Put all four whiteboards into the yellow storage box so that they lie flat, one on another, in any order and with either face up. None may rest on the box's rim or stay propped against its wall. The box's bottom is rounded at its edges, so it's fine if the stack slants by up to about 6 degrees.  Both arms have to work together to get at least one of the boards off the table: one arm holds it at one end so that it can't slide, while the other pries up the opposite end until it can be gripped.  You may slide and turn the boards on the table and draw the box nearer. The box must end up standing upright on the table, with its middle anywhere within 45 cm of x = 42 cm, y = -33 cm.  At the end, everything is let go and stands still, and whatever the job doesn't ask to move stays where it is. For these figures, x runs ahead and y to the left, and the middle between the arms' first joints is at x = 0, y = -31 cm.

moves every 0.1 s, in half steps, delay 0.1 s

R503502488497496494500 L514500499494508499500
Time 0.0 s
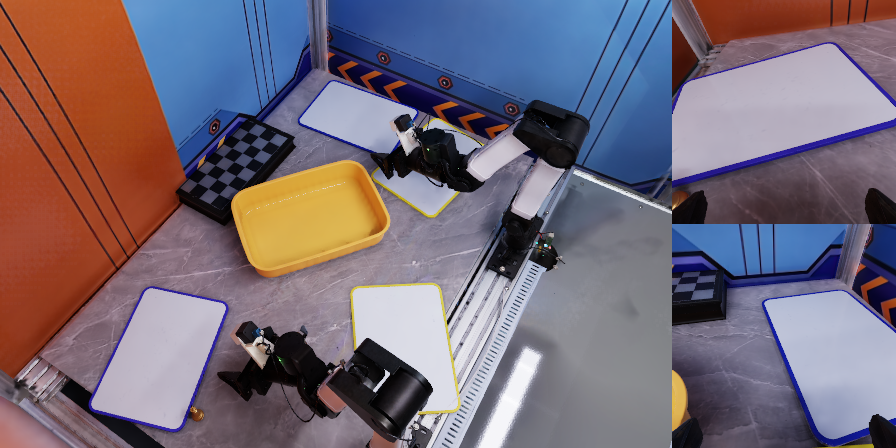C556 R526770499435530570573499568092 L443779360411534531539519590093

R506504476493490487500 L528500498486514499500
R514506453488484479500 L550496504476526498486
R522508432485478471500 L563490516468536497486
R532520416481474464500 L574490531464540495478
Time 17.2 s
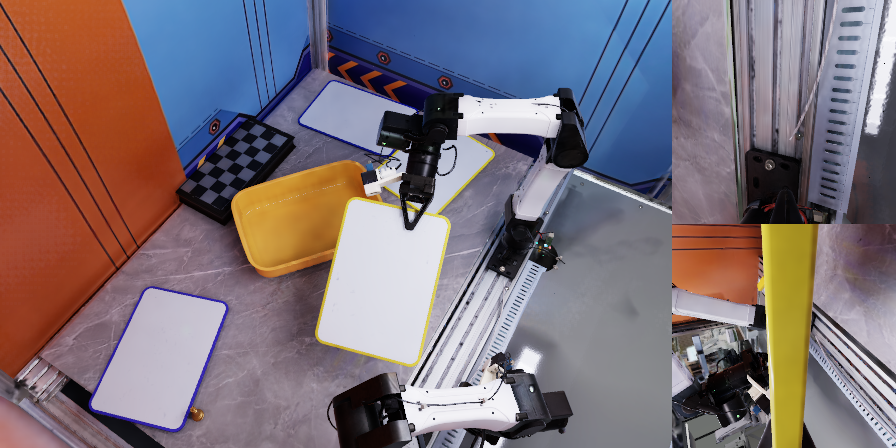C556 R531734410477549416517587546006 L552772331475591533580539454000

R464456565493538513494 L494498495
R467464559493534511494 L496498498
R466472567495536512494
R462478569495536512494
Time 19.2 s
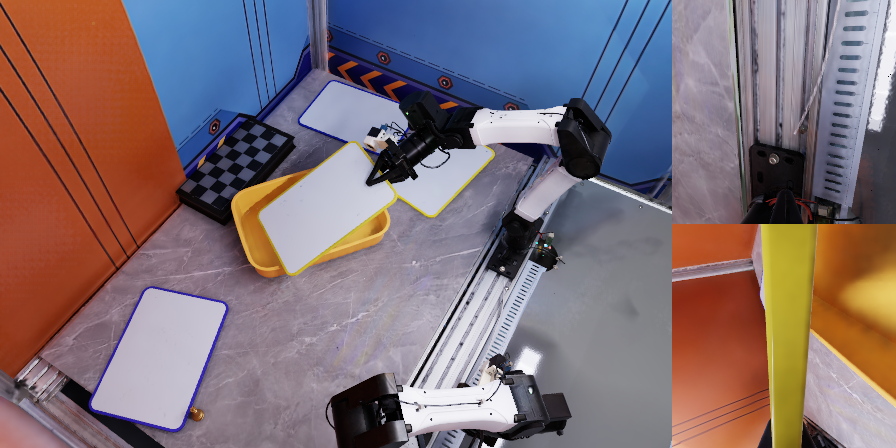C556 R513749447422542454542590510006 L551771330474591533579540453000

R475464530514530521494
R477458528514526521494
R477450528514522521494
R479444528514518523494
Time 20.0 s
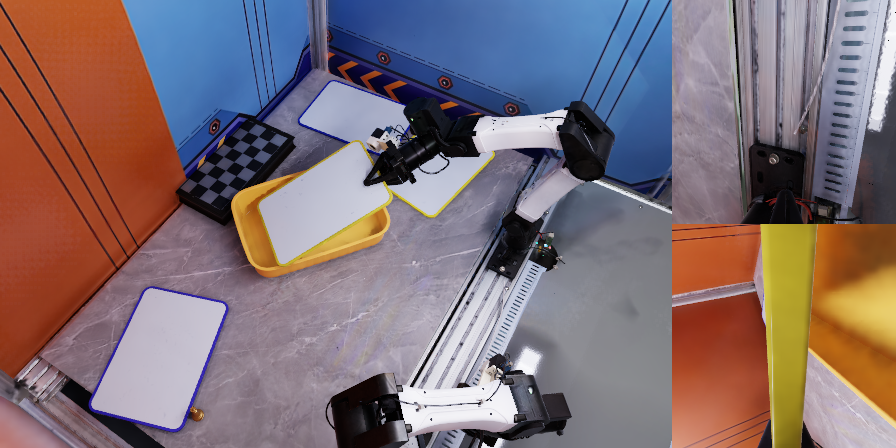C556 R512751450417541463542591507006 L551771330474591533579540453000

R487460515511508515494
R489474511507504511494
R492484505503502506494
R494488503
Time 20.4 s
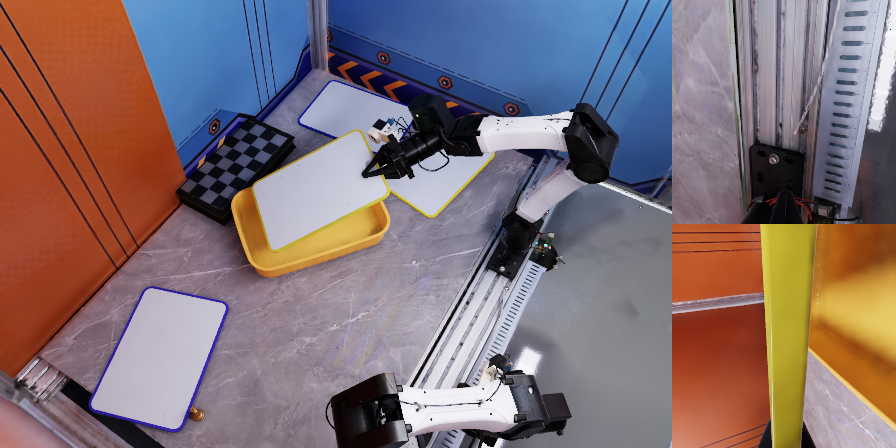C556 R510747452413537468536593509006 L551771330474591533579540453000

R496492502
R496494500
hold
hold
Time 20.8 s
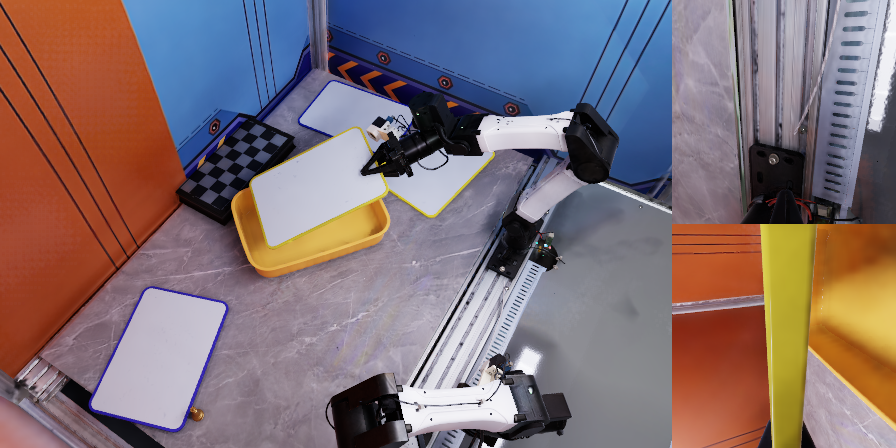C556 R510745452412536469535593510006 L551771330474591533579539453000

hold
R500504498
R500504498
R500504498
R500504500
R500504500
R500504500
R500504500
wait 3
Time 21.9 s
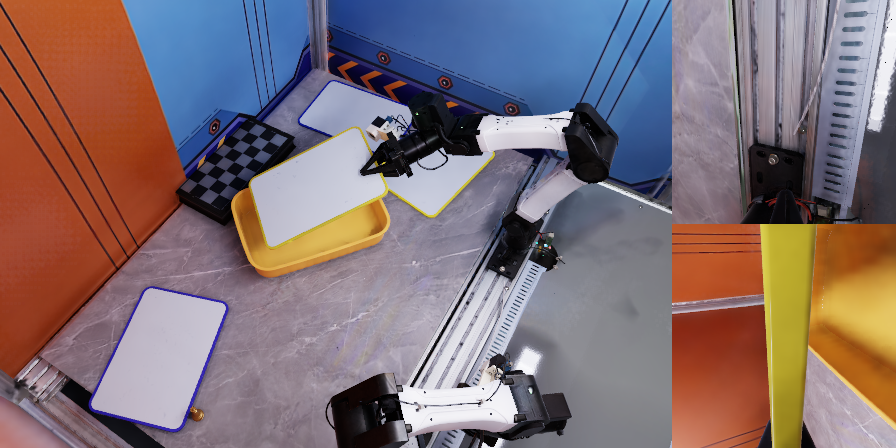C556 R510745452412536468535593510006 L551771330474591533579539453000

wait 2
R491528507500496500494
R481556512498494500494
R479564514498492500494
R480574504500494502494
R482574494502496504494
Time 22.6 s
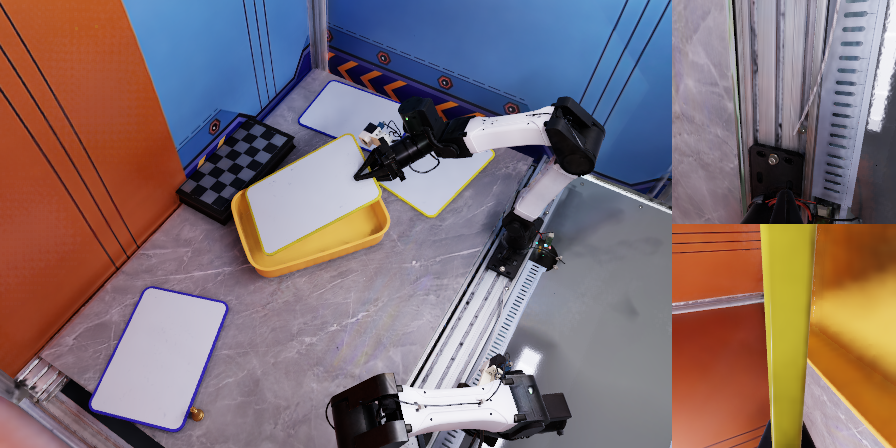C556 R506753453414538466537593508006 L551771330474591533579539453000

R483572488503496506494
R481570488504498504494
R485554491504500504494
R488540495503502506494
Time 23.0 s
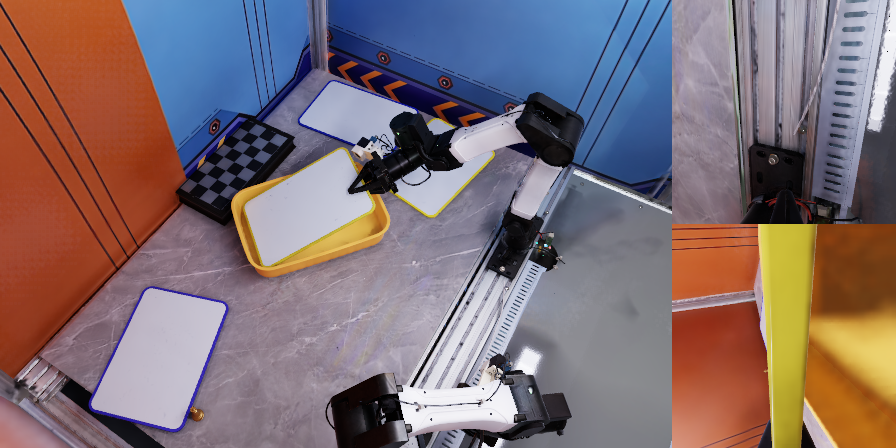C556 R503764452415538463537592509006 L551771330474591533579539453000

R498522500506502501514
R502512502506504497514
R506518503510504479524
R508526501515504463513
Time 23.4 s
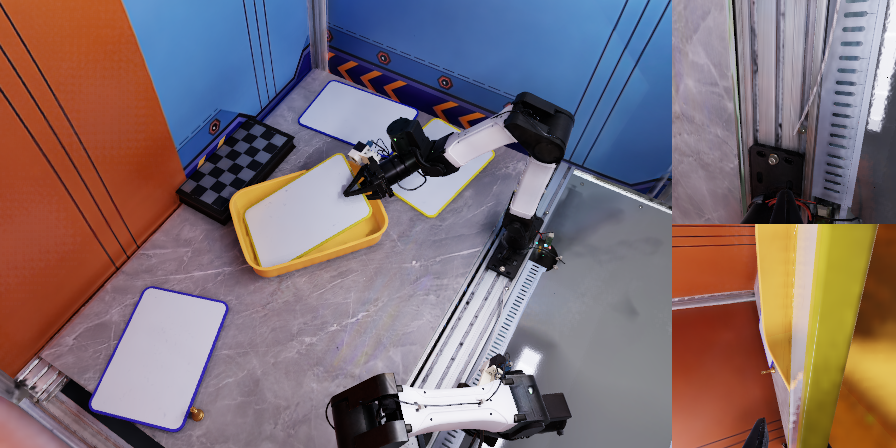C556 R501766452414537464535593511021 L551771330474591533579539453000

R510534501518504451519
R518546500519504443512
R536568503520504435507
R550586504518504431500
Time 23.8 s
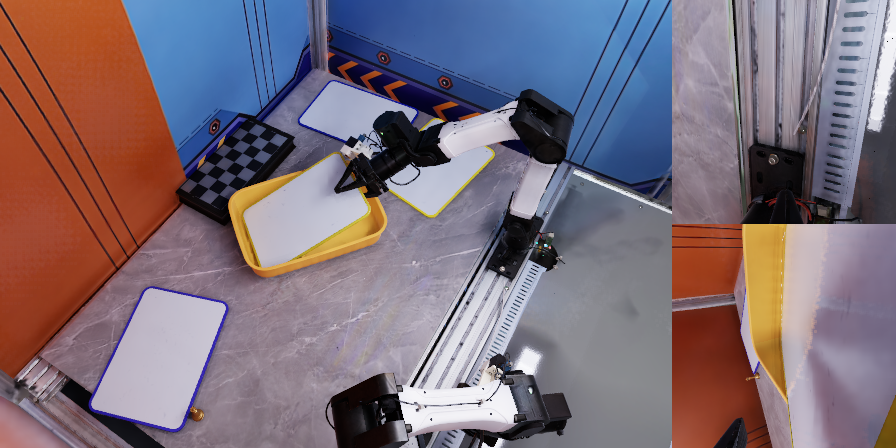C556 R497764452420550467547587519043 L551771330474591533579539453000

R564600508519504427500
R572606508517504423500
R576596509517504423500
R578582509519504425500
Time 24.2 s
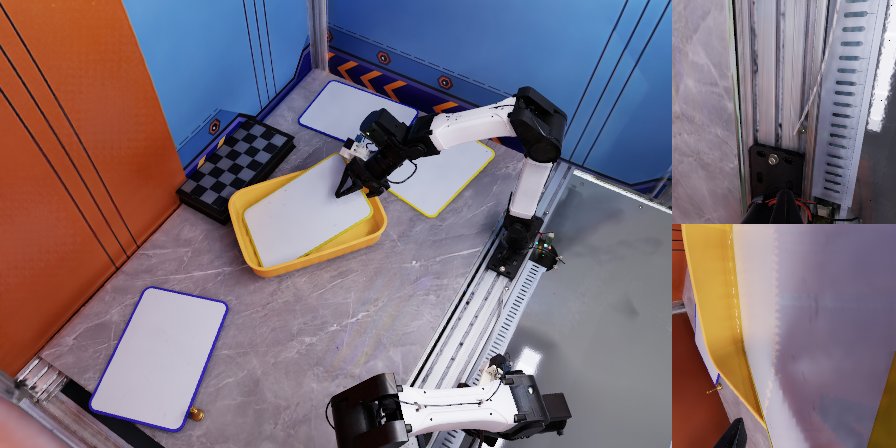C556 R500770454434570474566571525043 L551771330474591533579539453000

R580556507513502441500
R584536507508502455500
R586508508503502464500
R582478509502502472500
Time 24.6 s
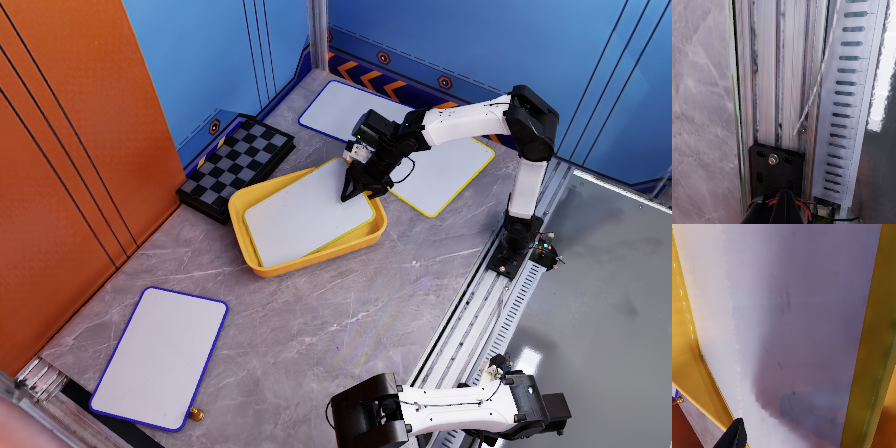C556 R505774455448583479578556529043 L551771330474591533579539453000

R575440511502502480500
R571418512501502484500
R565450520508496481500
R560494527512490473500
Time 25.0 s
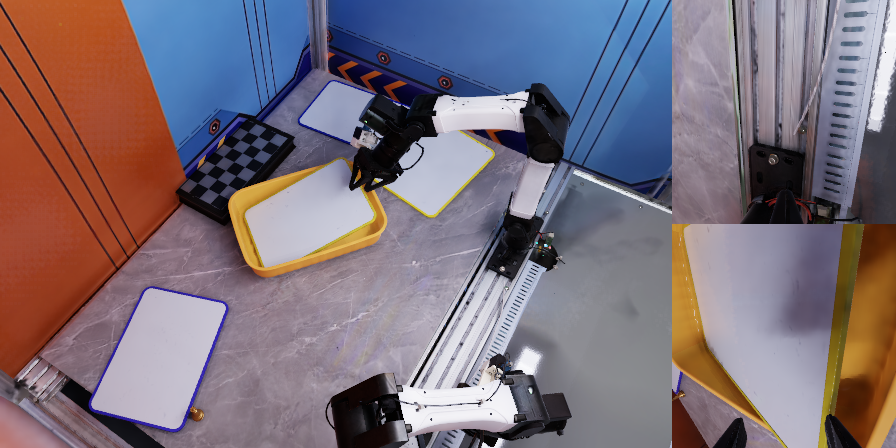C556 R509763458449584481578555530043 L551771330474591533579539453000

R558538547517482463513
R556558567522478458513
R552560567520480460507
R554558569521480462511
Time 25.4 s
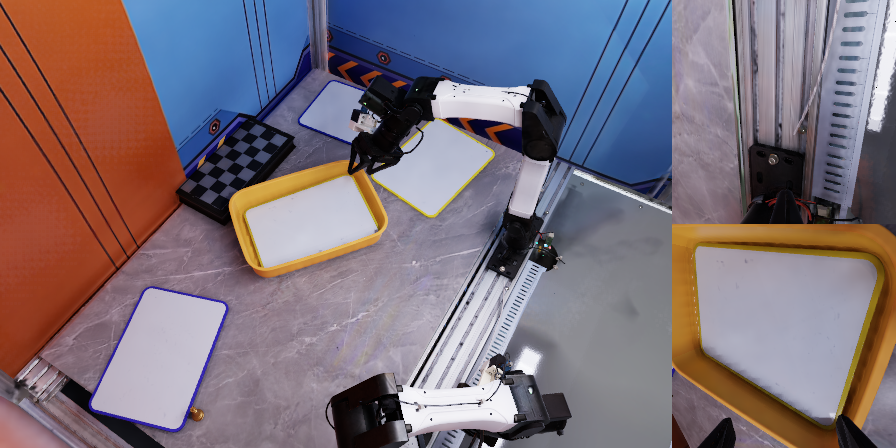C556 R509760467452587486577549541055 L551771330474591533579539453000

R554552569521478462511
R551548577521476464506
R551550583521478462510
R553552581519478462510
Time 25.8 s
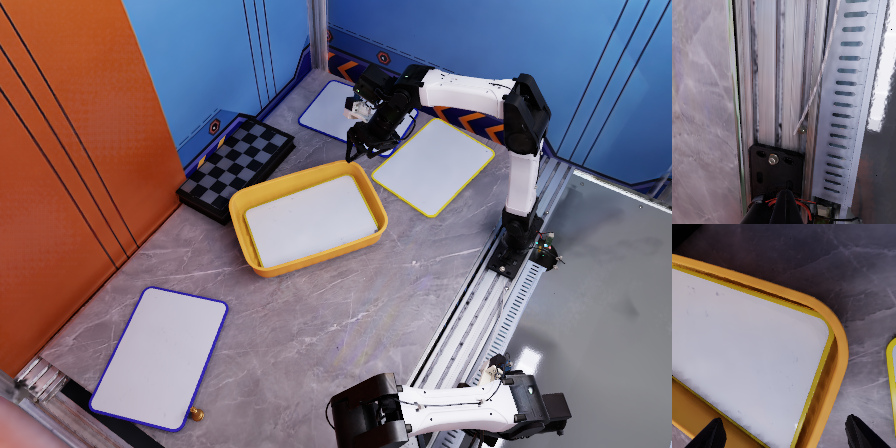C556 R509762480458591494576538553068 L551771330474591533579539453000

R553552577517478461506
R552554575517476461511
R554556575517476461511
R552556575517476461506
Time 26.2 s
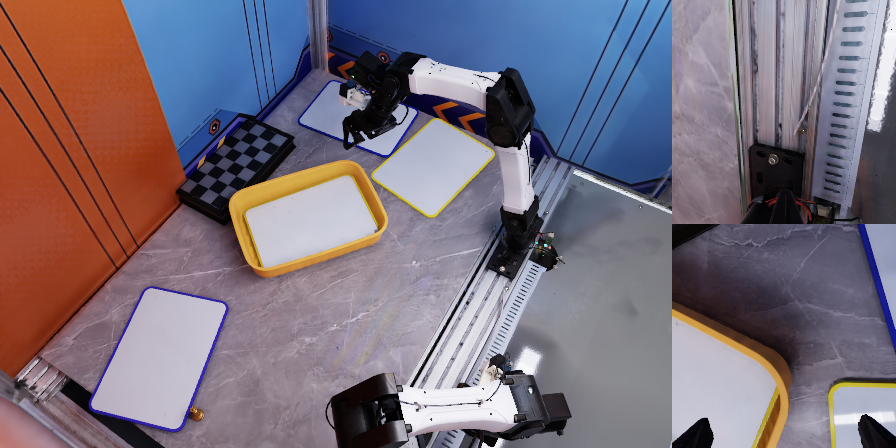C556 R509765496464593503572526565083 L551771330474591533579539453000

R552558573517476461500
R552560573517476461500
R550562565515478461500
R549566557515478461500
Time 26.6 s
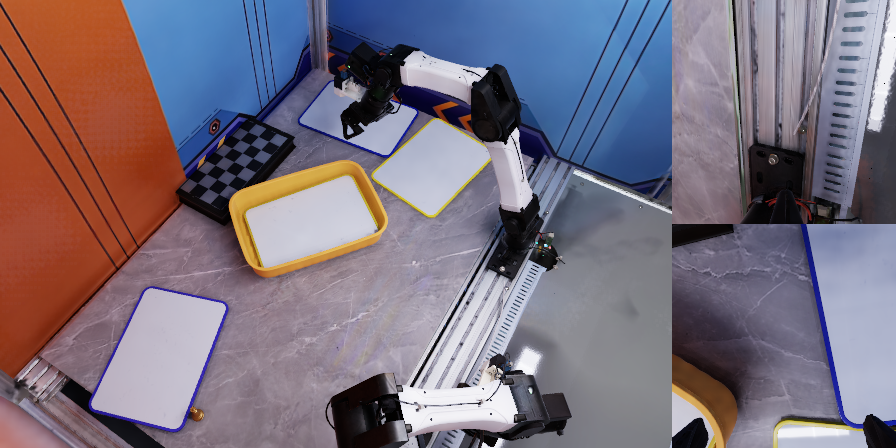C556 R509768510470594513566511574086 L551771330474591533579539453000

R548566546515478463500
R545562538515480465500
R543554532511484469500
R540554522511488471500
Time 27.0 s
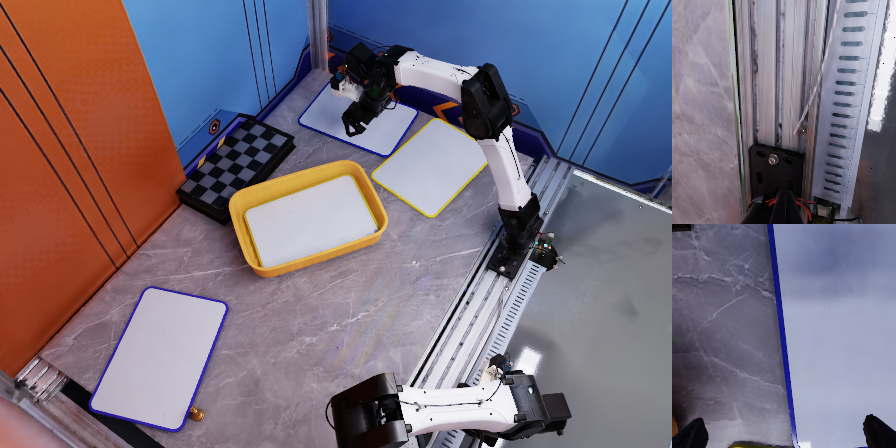C556 R510773519475595521558497581086 L551771330474591533579539453000

R541554514508490473500
R540554506506492472500
R544562498502492472500
R547566494500494472500
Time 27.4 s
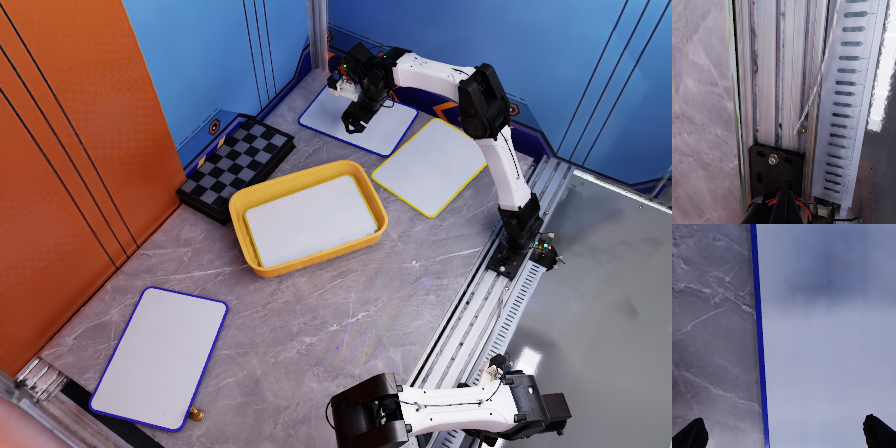C556 R509774524476593528553488584086 L551771330474591533579539453000

R549570494499494470500
R547568494498494472500
R547560492496496474500
R547560486494500473500
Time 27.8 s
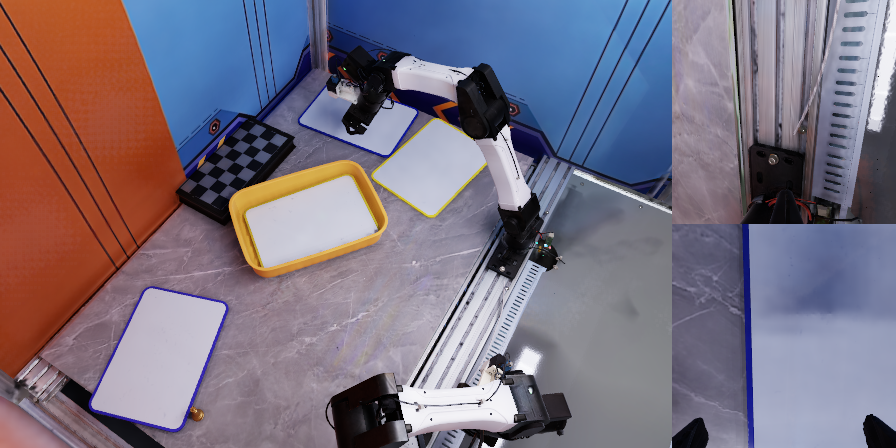C556 R509776526477592532550483585086 L551771330474591533579539453000

R548556484492502475500
R548554482490502475500
R550554480488502475500
R550554480488502475500
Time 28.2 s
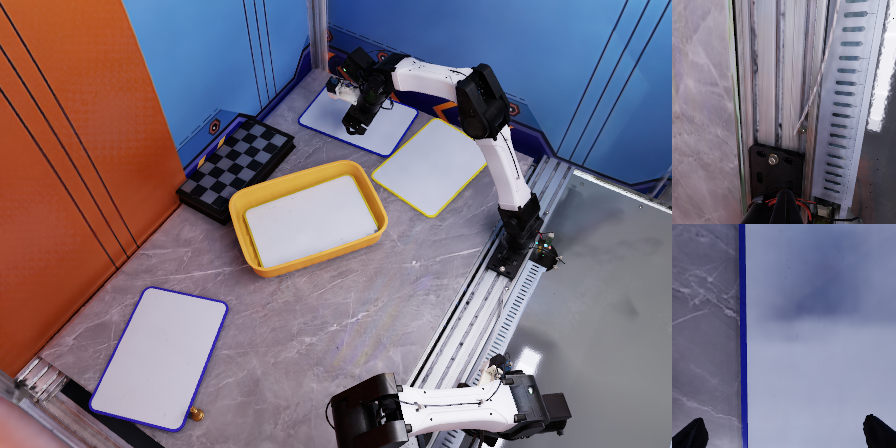C556 R509777527477591534549481585086 L551771330474591533579539453000

R546548480488502477500
R534534481490502481500
R521516488495502490500
R510502495
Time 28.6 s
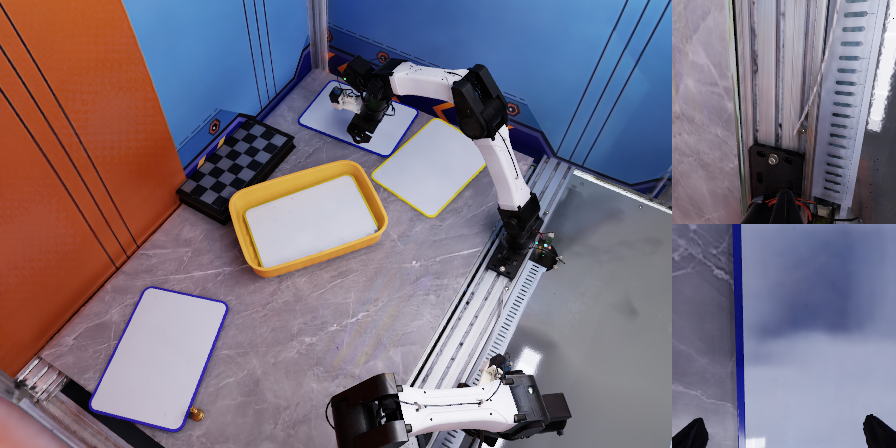C556 R514784524486595529547480586086 L551771330474591533579539453000

R504496498
R498492500
R496492500
R496492502
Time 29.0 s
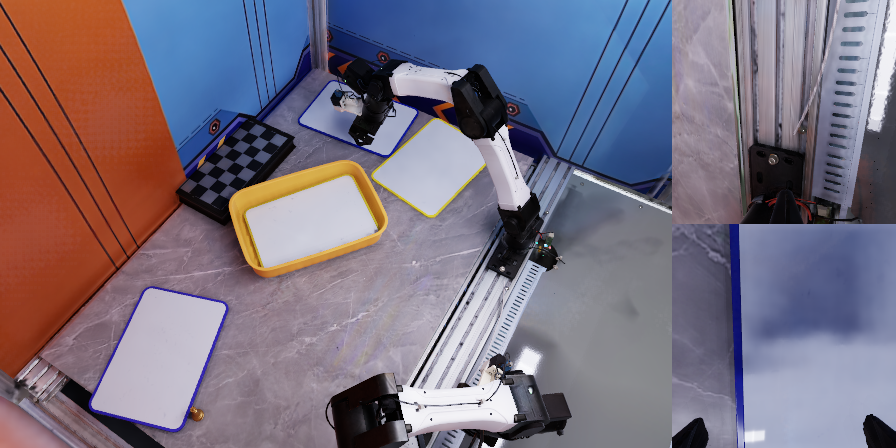C556 R516785524488595529547480586086 L551771330474591533579539453000

R498492502
R498492502
R496492502
R496492502
R496492502
R498492502
R498492502
R498492502
R498494502
R498494502
R498494502
R498494500
R498496500
hold
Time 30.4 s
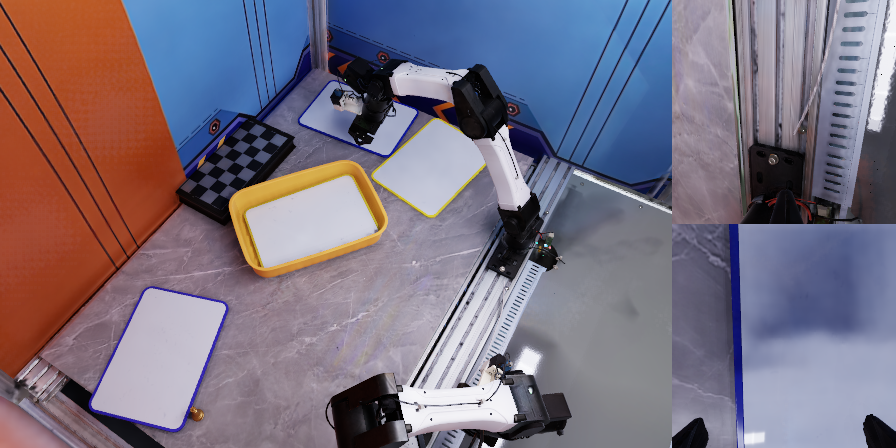C556 R515784524488595529547480586086 L551771330474591533579539453000

hold
hold
R502516502
R506532505
R506542505
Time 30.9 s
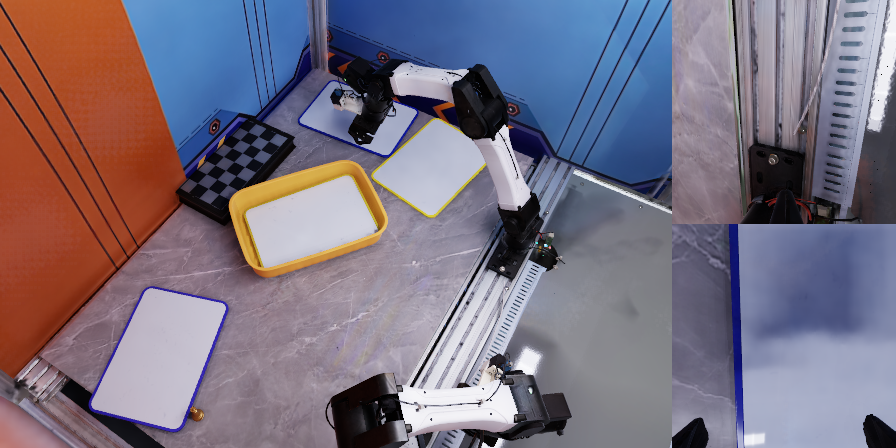C556 R515784524487595530547480586086 L551771330474591533579539453000

R506544505
R501542506498500500500
R501544506
R504546502496498496500
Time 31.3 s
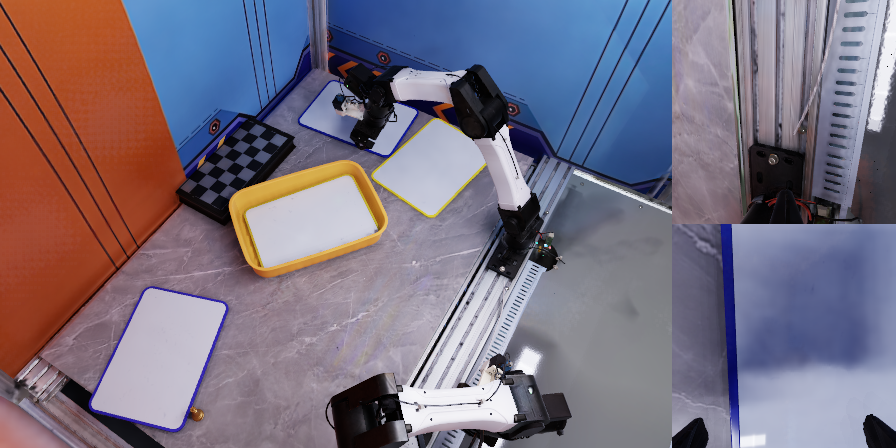C556 R516789524487595530548480585086 L551771330474591533579539453000

R506554499495498493500
R508556495493498491500
R511558493491498491500
R511558491491498489500
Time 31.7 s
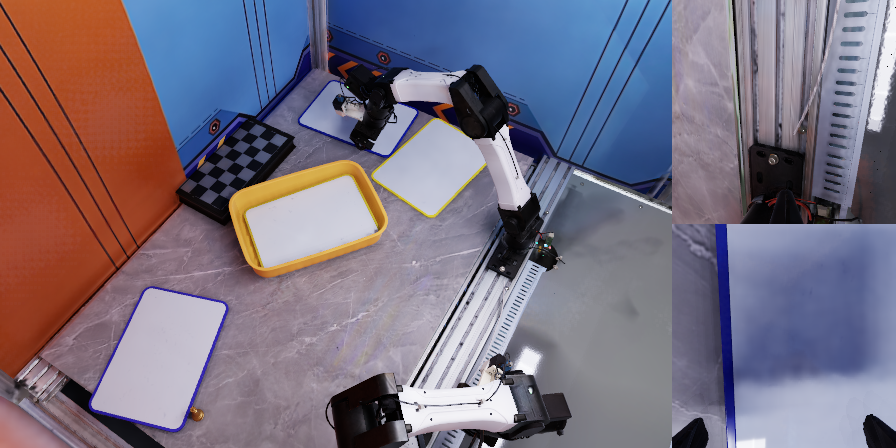C556 R516790525486594531548479585086 L551771330474591533579539453000

R513558489489498489500
R511552491491498489500
R511550491491498491500
R512548495493498489500
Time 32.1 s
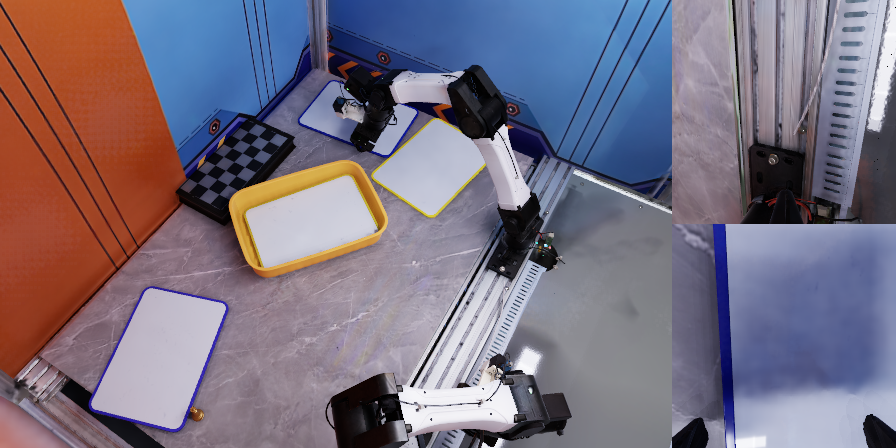C556 R517792524487595530548480585086 L551771330474591533579539453000

R516550499493500489500
R520548506495500490500
R523548512495502488500
R525546516497502488500
R524542520497500488500
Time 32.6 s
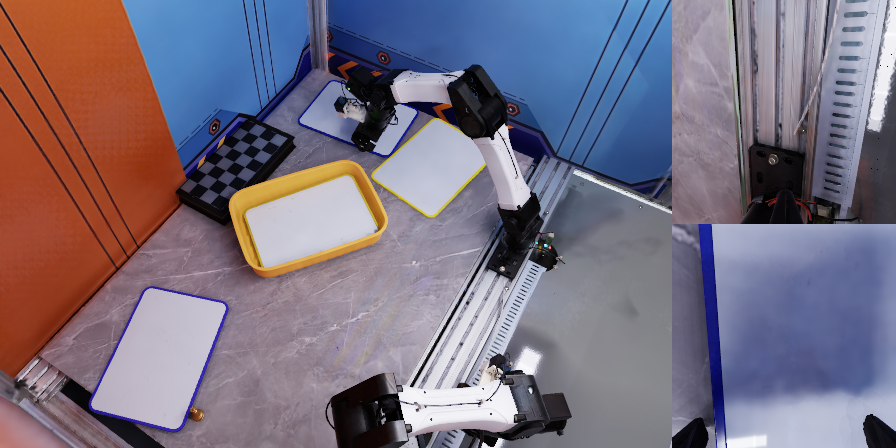C556 R518792525488595530549480585086 L551771330474591533579539453000

R523538530499500490500
R521534538501500490500
R518532542501500490500
R514530543501498490500
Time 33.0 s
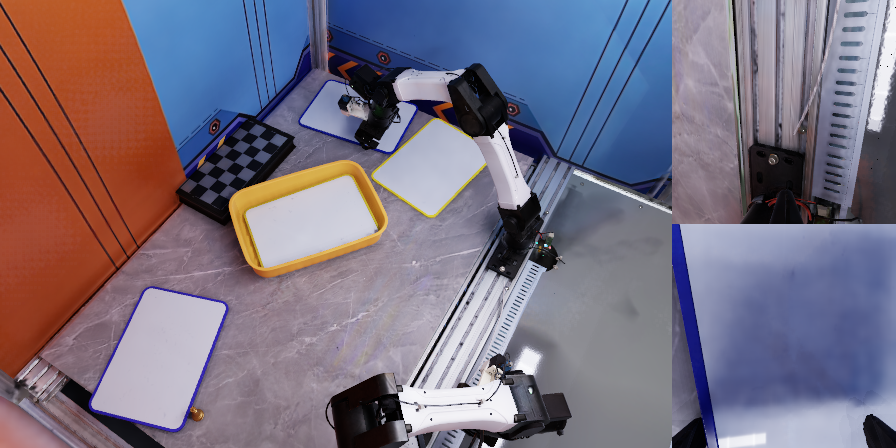C556 R520793529489595530550479584086 L551771330474591533579539453000

R513532539499498490500
R513532535497498490500
R515534533497498490500
R515534531497496490500
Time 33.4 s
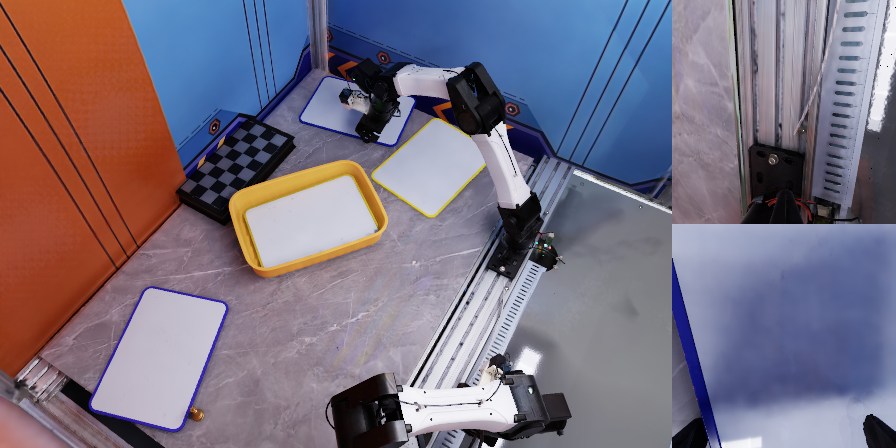C556 R521793535490594531551478583086 L551771330474591533579539453000

R518534526495496490500
R518536524495498490500
R518538520495498490500
R519540516495498490500
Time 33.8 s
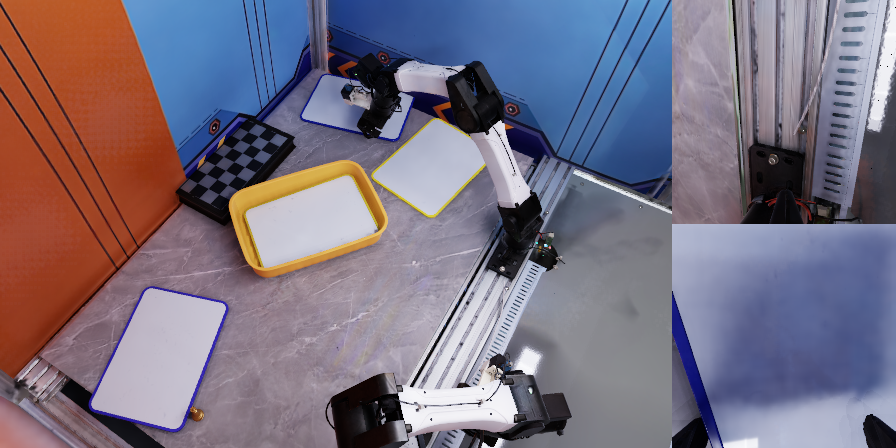C556 R522793538490594532551477583086 L551771330474591533579539453000

R516544503493496489500
R512548495489496491500
R511552487487494491500
R510556479485494491500
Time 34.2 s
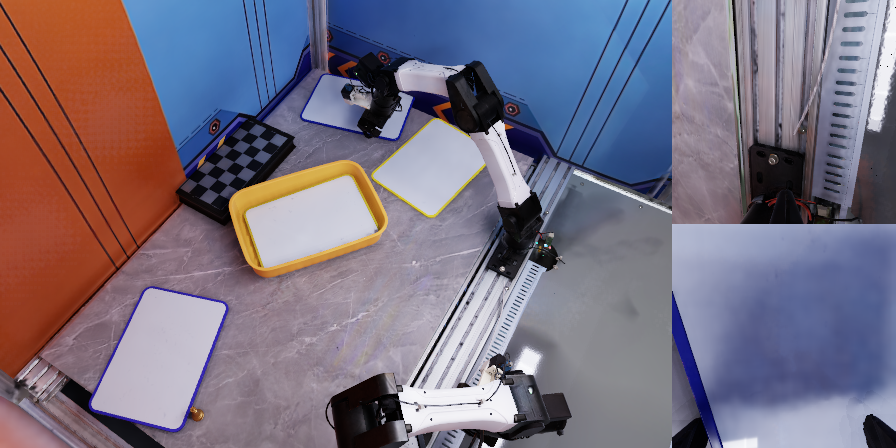C556 R522793539490595531550478584086 L551771330474591533579539453000

R514542501493498489500
R522528524501502488500
R525520532505504488500
R527514541509506491500
R525512540509506491500
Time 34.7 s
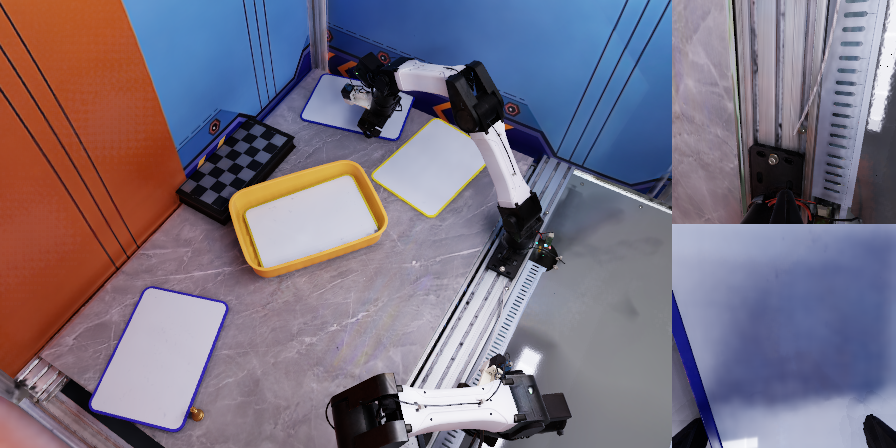C556 R522793539490595531550478584086 L551771330474591533579539453000

R523510540511506491500
R523510540511506491500
R523510540509506491500
R523510540509506491500
R523510540509506491500
R525512538509506491500
R525514538509506491500
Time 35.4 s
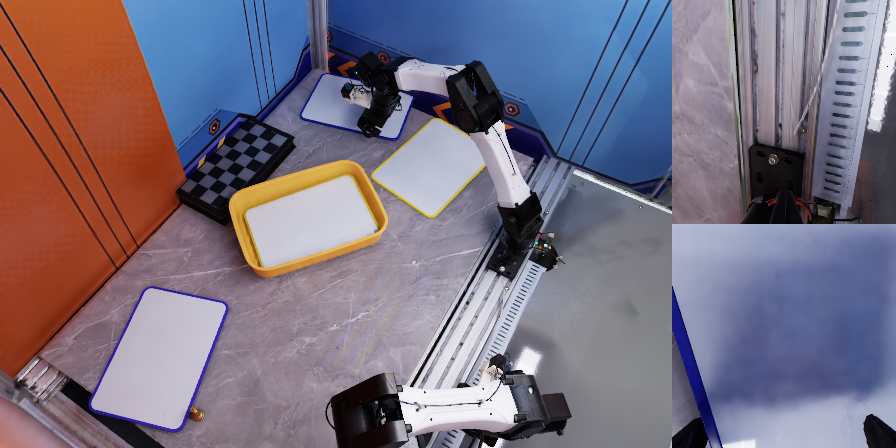C556 R522793539489594531550478584086 L551771330474591533579539453000

R525512536509506491500
R527510535509506491500
R527510533509506491500
R527510533509506491500
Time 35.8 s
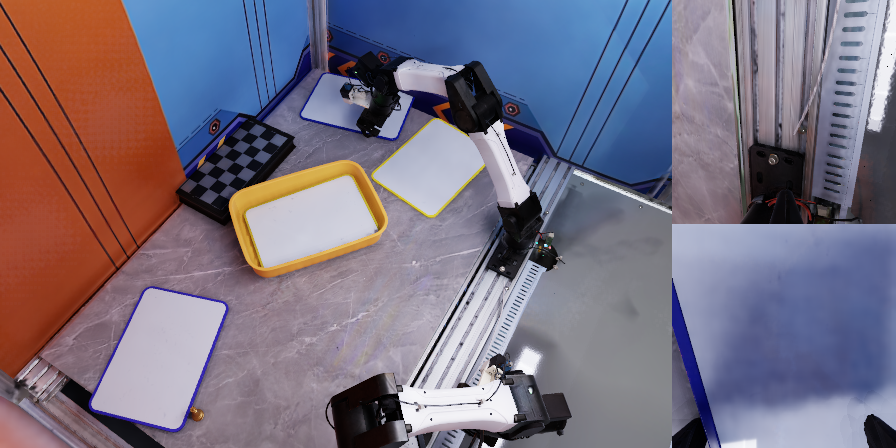C556 R522793540489594531550478584087 L551771330474591533579539453000

R532488545511504493500
R537470558514502495500
R537468558514502495500
R537456559521504494500
R539448562525506490500
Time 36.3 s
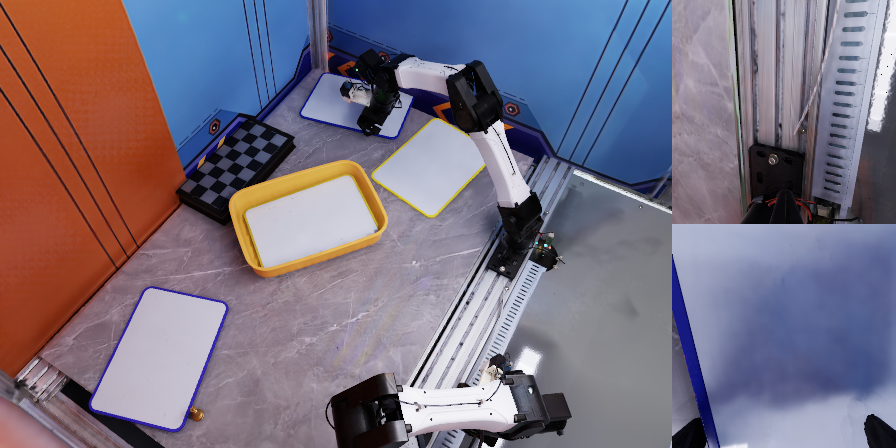C556 R521792540487595529547480586087 L551771330474591533579539453000

R539440562529508489500
R541434564531508489500
R541432564531510489500
R540428566533510489500
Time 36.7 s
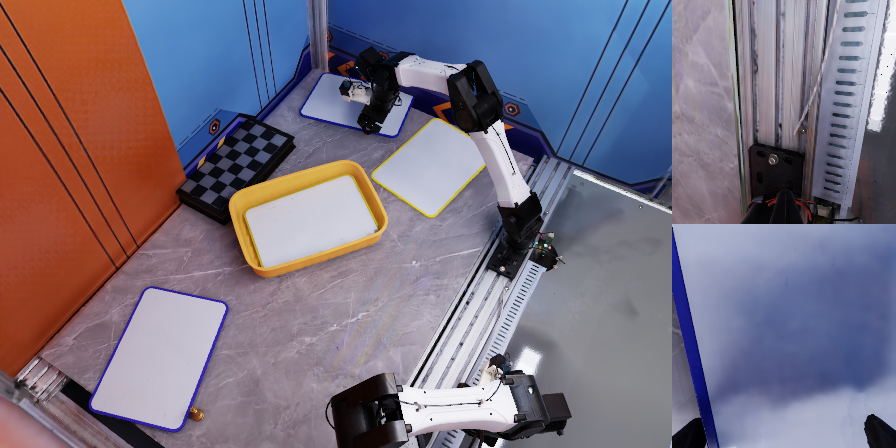C556 R521790540487595529544479587087 L551771330474591533579539453000

R540426566535510489500
R542424566537512489500
R542422568537512489500
R542424568537514487500
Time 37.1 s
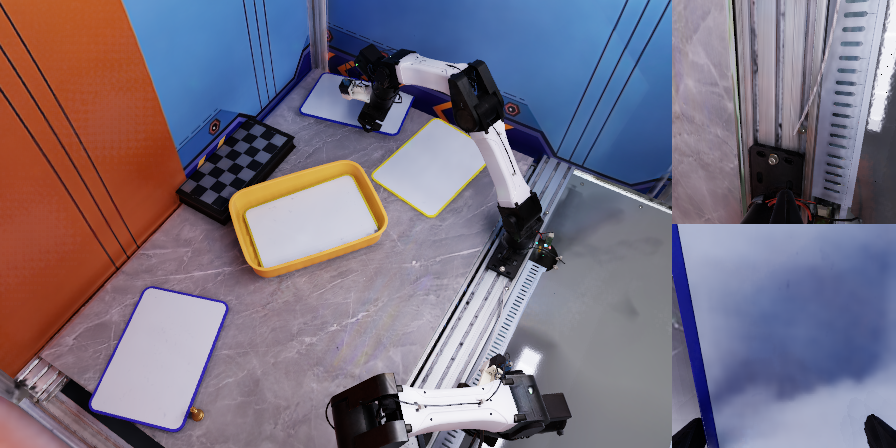C556 R521788540486594530543478588087 L551771330474591533579539453000

R542432568535514487500
R542438566535514489500
R542442566535514489500
R542444566535514489500
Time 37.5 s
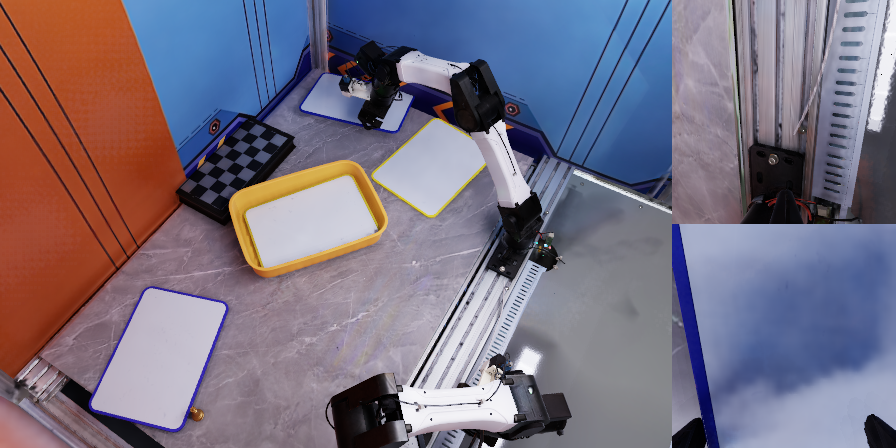C556 R521786541486594531542477588087 L551771330474591533579539453000

R542446566535514489500
R540446566533514489500
R542448566533516489500
R540448566533516489500
R540432568548514484500
R540416570560514479500
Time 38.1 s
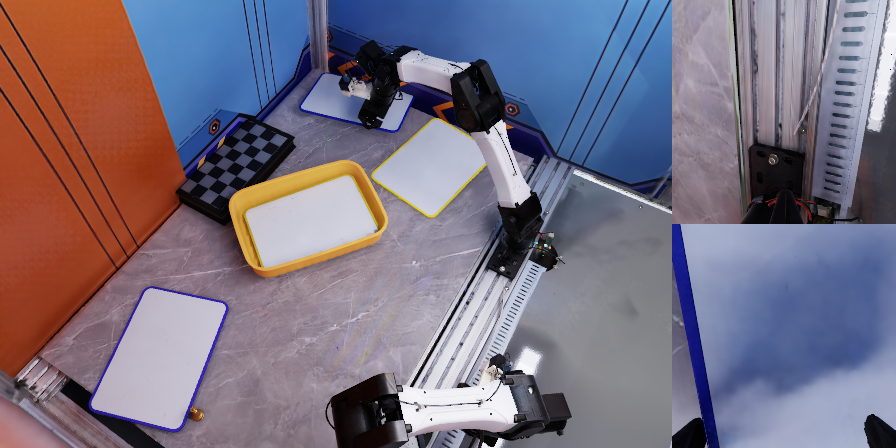C556 R521785541486594531542477588087 L551771330474591533579539453000

R538406566569514474500
R539404564573514474500
R535416555569514474491
R530430547564514478491
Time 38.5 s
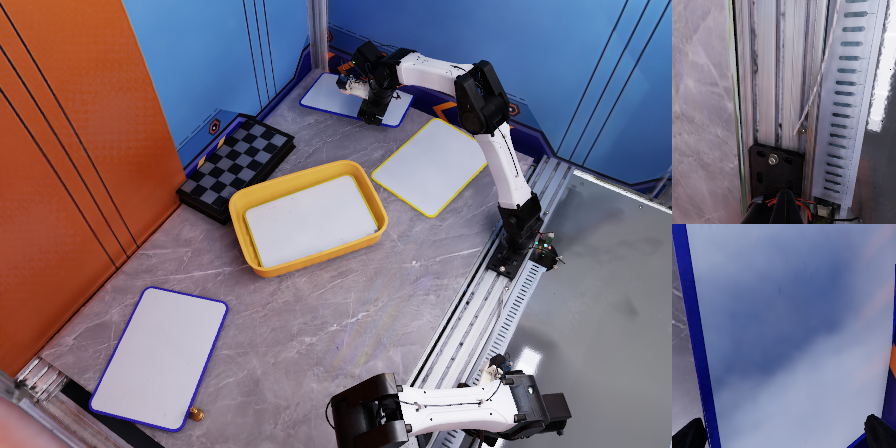C556 R521779541492588547538460583086 L551771330474591533579539453000

R528442543558514479485
R528448543556514481489
R528452543554514483485
R528454543551514486490
